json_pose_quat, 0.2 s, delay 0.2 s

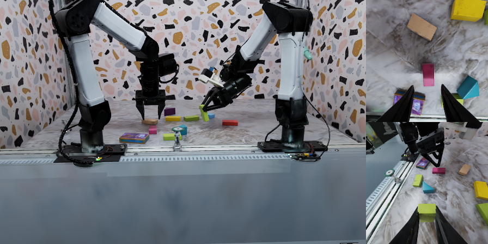R 196 -55 89, -28 81 -51, 96 24 -14, 28. L 188 138 64, 26 2 -97, 6 -100 0, 50. Camera -866 68 347, 96 -4 -28, -4 -100 0
{"right": {"position": [0.196, -0.055, 0.089], "rotation": [0.425, -0.560, -0.664, -0.253], "gripper": 0.028}, "left": {"position": [0.188, 0.138, 0.064], "rotation": [0.004, -0.991, -0.032, -0.130], "gripper": 0.050}}

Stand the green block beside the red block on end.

{"right": {"position": [0.193, -0.050, 0.075], "rotation": [0.493, -0.454, -0.673, -0.314], "gripper": 0.000}}
